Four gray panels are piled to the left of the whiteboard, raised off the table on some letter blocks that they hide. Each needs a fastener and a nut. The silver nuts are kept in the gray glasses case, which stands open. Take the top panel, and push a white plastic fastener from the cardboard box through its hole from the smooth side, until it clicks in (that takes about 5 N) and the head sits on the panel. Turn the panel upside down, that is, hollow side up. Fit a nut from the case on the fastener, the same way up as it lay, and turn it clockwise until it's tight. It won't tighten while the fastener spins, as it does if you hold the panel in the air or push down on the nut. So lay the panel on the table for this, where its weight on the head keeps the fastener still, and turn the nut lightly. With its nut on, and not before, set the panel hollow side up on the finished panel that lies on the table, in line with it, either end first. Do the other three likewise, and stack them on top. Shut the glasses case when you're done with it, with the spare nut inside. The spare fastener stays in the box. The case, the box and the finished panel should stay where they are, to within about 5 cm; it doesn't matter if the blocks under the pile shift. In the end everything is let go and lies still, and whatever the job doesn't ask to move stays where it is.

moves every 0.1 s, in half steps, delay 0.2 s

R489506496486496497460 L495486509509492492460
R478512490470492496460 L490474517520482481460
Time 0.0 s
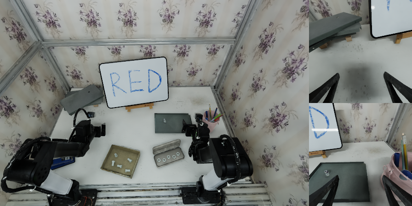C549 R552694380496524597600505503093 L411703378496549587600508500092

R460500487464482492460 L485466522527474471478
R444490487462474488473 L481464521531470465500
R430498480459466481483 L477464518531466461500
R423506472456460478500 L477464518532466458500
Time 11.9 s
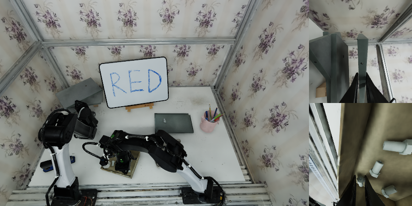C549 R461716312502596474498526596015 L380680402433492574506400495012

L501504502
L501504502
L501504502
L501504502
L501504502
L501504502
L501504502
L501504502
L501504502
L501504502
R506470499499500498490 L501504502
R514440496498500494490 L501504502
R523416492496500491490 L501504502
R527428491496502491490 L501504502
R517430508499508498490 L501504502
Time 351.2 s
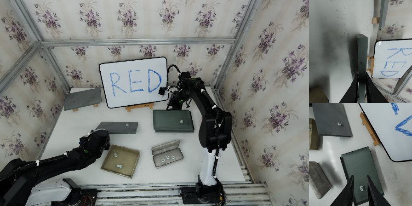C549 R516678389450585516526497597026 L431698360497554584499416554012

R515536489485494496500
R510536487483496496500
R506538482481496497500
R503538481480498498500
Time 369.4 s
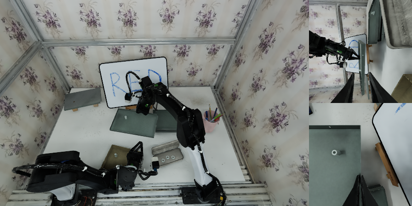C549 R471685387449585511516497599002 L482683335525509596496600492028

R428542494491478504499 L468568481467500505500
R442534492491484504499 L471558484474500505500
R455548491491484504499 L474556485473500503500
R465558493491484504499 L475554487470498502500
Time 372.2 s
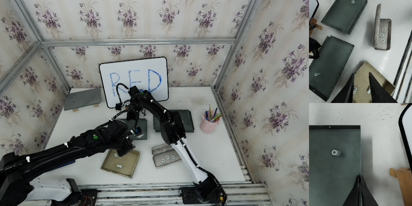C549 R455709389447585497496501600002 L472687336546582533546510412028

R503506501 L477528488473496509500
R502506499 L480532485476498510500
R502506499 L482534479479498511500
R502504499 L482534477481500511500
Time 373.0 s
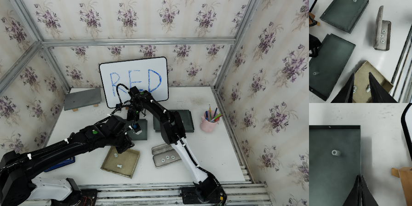C549 R455710389448585497497502600002 L471687337547584528548503412028

L490508491493500505500
L494502496
L499500498
hold
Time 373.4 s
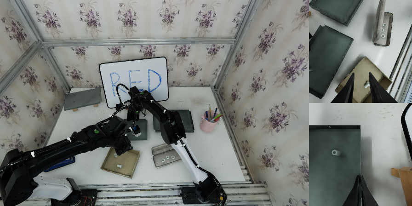C549 R455710389448585497497502600002 L469690335543587523549499413028

L503498503
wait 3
R499508503
R499516503
R498516501
R500518500
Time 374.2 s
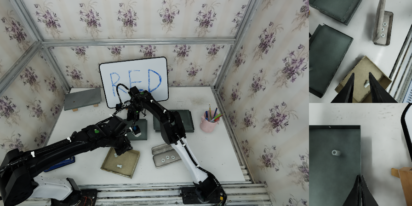C549 R455710389448585497497502600002 L468690335542588522549499413028

R499516503
R499514503
R497514503
R497514503
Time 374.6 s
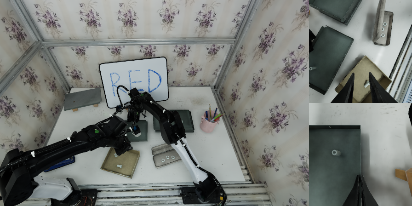C549 R455713389448585496497503600002 L468690335542588522549499413028

R497512503
R500508504
R499506503
R501504502
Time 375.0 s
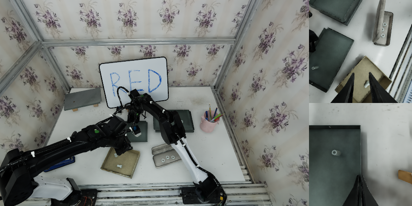C549 R455715389448585496497502600002 L469690335543588523549499413028

R501504502
R501504502
R502504504
R502502504
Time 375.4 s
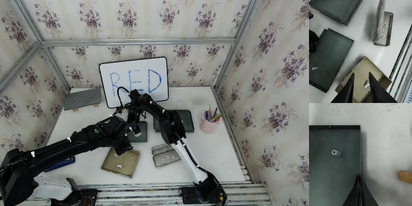C549 R455716389447585496496503600002 L469690335543588523549499413028

R502502504
R502502504
R502502504
R502502504
R502502504
R502502504
R502502504
R501500502504500498527
R500496500502500499527
R506486489496500495518
R514478466486496493500
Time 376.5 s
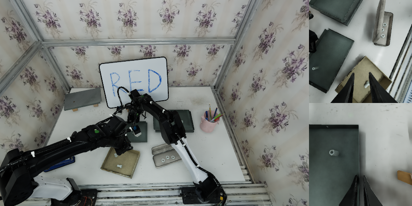C549 R455716391447585499497500600019 L469690335543588523549499413028

R521452463485496489500
R527426462485496489500
R544416477490496491500
R567430484492494491500
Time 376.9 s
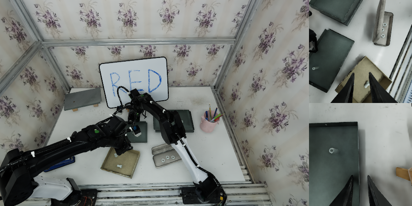C549 R456713390450587498499501600028 L469690335543588523549499413028

R587444485492494486500
R600440490494494487500
R605436490498492490500
R603438482496490491500
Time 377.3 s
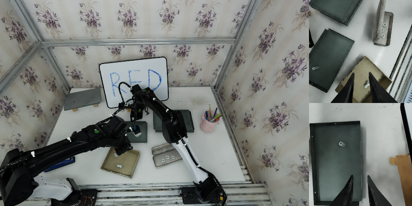C549 R463707389455589496499504600028 L469690335543588523549499413028

R574452479497490493500
R571460478497490493500 L520498491498502510500
R577464476494490492500 L541496485496502517500
R589458473494490492500 L556496478494504527500
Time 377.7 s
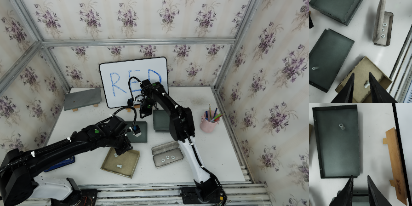C549 R478700391460592498500502600028 L469690335542588523549499413028

R571456478496492495500 L533502480494500522500
R577454478498492494500 L525504478492498523500
R578456473497492493500 L529504472492498523500
R589456468494492492500 L547500473492500523500
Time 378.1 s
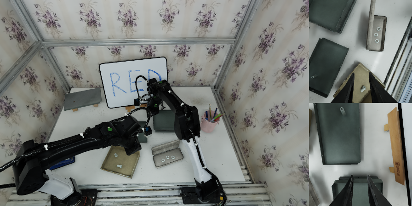C549 R489698391465594497499502600028 L480688333537591521544502410028

R570460470496492495500 L535504474493500520500
R574460468496492495500 L528506475493500520500
R578462464496492495500 L531506471494500522500
R586460461495492493500 L546502471497500523500
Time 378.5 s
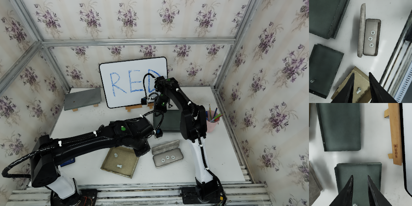C549 R499695390469595498499502600028 L489687330532593519541504409028

R568462466496492495500 L531506471495500519500
R570462466496492495500 L526510469494500522500
R572464460496492495500 L526512469493500525500
R584464453493492494500 L543512468496502526500
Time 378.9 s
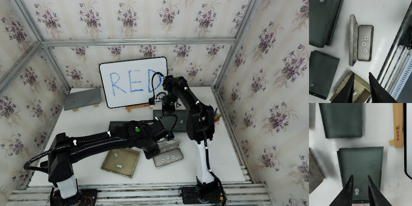C549 R512691388474596499499500600028 L500686326526595517537506407028

R567466458494492496500 L526516469495502524500
R569462462497492497500 L507532475493500525500
R571464457497492497500 L494544487491498525500
R581464450495492498500 L503554497489496526500
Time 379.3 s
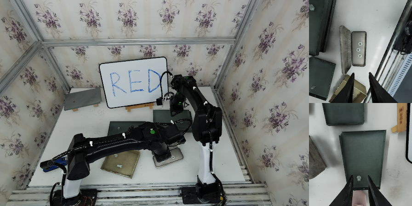C549 R524688386478597501500499600028 L511686323521596515534508406028

R564466455496492500500 L498548494492498523500
R537472465494492502500 L488556498491498525500
R509482470493492503500 L477554503489498526500
R496488469491492504500 L482556508489498526500
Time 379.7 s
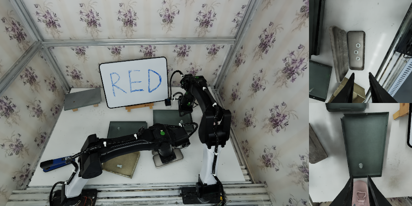C549 R536685384480598503500497600028 L514692323514598513534507406028

R496488469491492504500 L479548502490500522500
R494488470491492504500 L474542505492498521500
R494486470491492504500 L472532506492500517500
R493486475491494504500 L477530508494500516500
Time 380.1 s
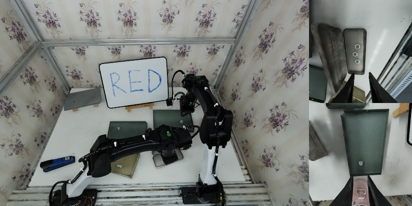C549 R537685383481598503500497600028 L515699324507599510533507406028

R494486481493496505500 L477530508494500516500
R493488490 L479530507494500516500
R495488498 L477530503493500514500
R495490504 L477528503493500514500
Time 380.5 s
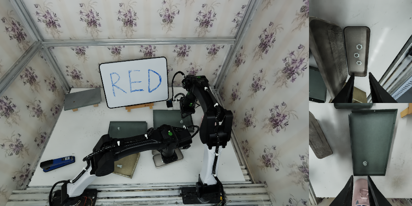C549 R537684380481598497497502600028 L515702326504600509534507406028

R498494505 L477528503493500514500
R500500504 L479524502493500514500
L478520499495500513500
L477514497494500511500
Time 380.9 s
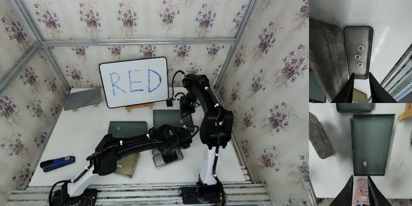C549 R536683380479598498496501600028 L515705327502600509534507406028

L476512495494500511500
L476512495494500511500
L476512495494500511500
L479510496496500511500
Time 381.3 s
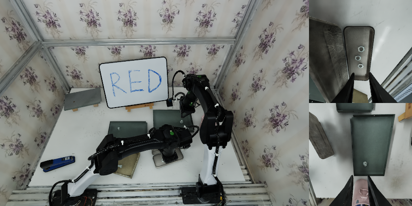C549 R536683380479598498496501600028 L515706327501600508534507406028

L486510497497500508500
L490506498
L495502498
hold
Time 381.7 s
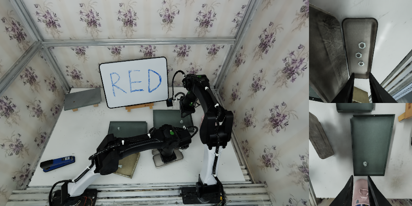C549 R536683380479598498496501600028 L512707327497600506533507406028

hold
hold
hold
hold
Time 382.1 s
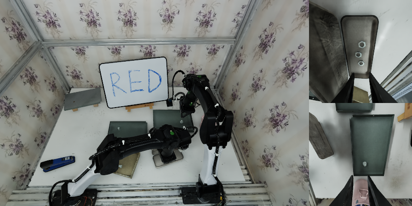C549 R536683380479598498496501600028 L512707327496600506533507406028

L501518502500500496500
L502532504503500492500
L505530507504500489500
L515508509505500487500
L524488511507502482500
L519486509506502484500
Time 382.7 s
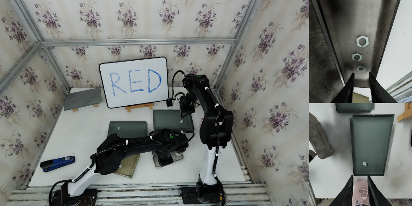C549 R536683380479598498496501600028 L508716326492600504533507406028

L511488504504500489500
L511486504502500490500
L508492503503500492500
L503496501502500495500
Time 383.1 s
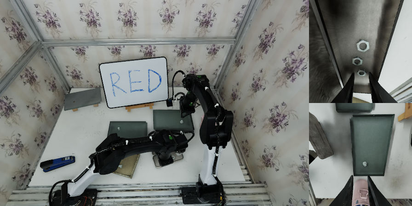C549 R536683380479598498496501600028 L509717327495600505533507406028

L499502498
L500502500501500497500
hold
hold
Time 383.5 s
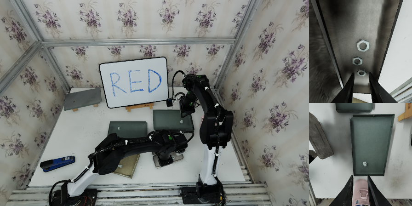C549 R536683380479598498496501600028 L509717327496600506533507406028

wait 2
L500498500
L500496500
L499496498
L500496500
L500496500500500500484
L502496499500500500484
L503496501502500499491
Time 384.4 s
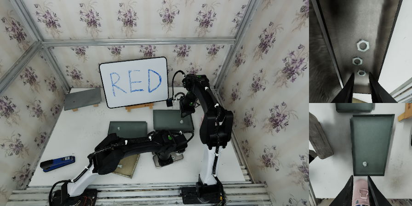C549 R536683380479598498496501600028 L509717327496600506533507406028

L503496501
L502496499
L502496499
L502496499502500499506
L503496501
L503496501
L502496499
L502496499
L502496499
L500496500
L502496499
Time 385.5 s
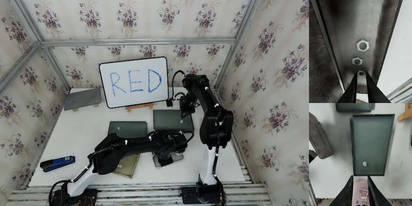C549 R536683380479598498496501600028 L509717327496600506533507406016

L501496502
L501496502
hold
L502496499
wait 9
L484454494496500506500
L468410486493500514500
L471370493495496509500
L475350502498492501500
L455370522501480493500
L434398544503468488500
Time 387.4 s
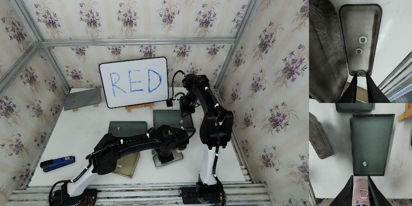C549 R536683380479598498496501600028 L509704327496600506533507406016

L415442556501462491500
L419474561501462491500
L431498558501466491500
L462510538499478494500
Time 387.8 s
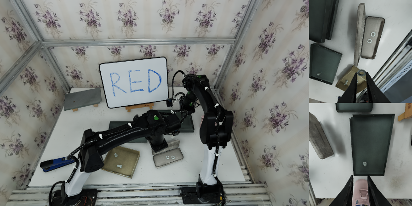C549 R536683380479598498496501600028 L500685333503600510546507412016

L468512542501478491500
L464512548502476490500
L446514556502472490500
L458508549502478490500
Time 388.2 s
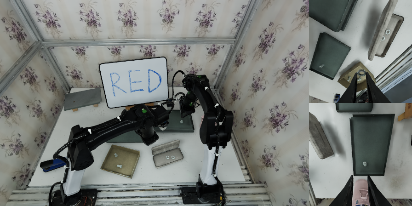C549 R536683380479598498496501600028 L491685340503599511556507418016

L461510547503478488500
L459516546503478488500
L448522551502476488500
L461516545502480490500
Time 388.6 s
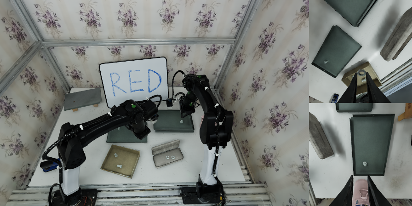C549 R536683380479598498496501600028 L480686348505599514568507427016

L461516547504480489500
L459520546503480488500
L448524551503476488500
L459518546504480489500
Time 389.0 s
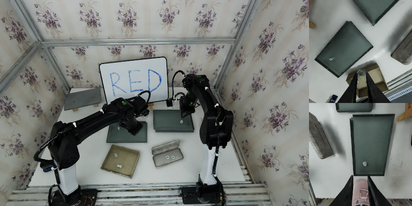C549 R536683380479598498496501600028 L471688355506599516576506435016

L461518545506480489500
L459520546507480486500
L447524549507476486500
L459516546505480487500
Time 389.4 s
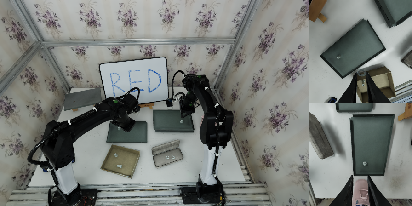C549 R536683380479598498496501600028 L462691361507598519583505444016

L462522544506482489500
L465526541506484489500
L462532538504484489500
L462526538504484489500
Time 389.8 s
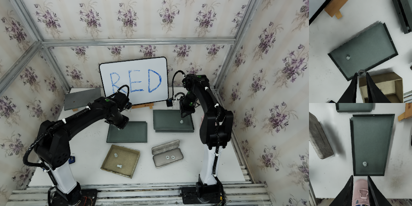C549 R536683380479598498496501600028 L453694368508597523589503454016

L480526528503490492500
L491530515501496493500
L498534505498498494500
L497532503
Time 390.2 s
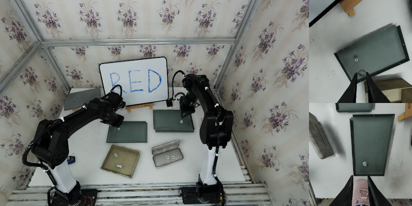C549 R536683380479598498496501600028 L446697372508596525592502462016

L499528507497498497500
L498528505
L497532503
L494538502493498499500
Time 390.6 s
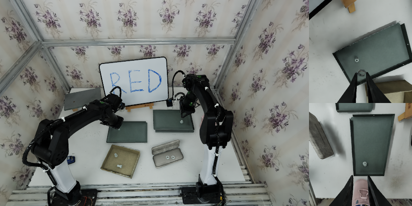C549 R536683380479598498496501600028 L445700371509597525593501462016

L495532504493498499500
L498526505
L500526504
L502526504
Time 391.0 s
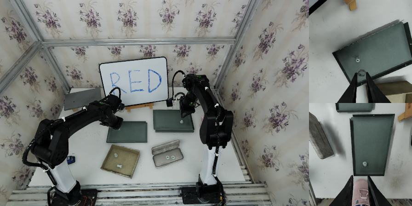C549 R536683380479598498496501600028 L444701371508597524593501463016

L502526504
L502526504
L502526504
L503520501
L503510501
hold
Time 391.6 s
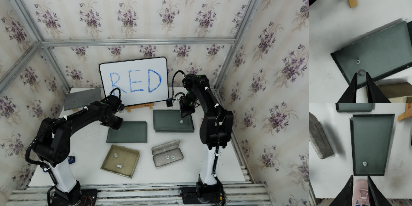C549 R536683380479598498496501600028 L444704372509597522593500464016

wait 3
L497506499
L494512501
L491516499
L491520499
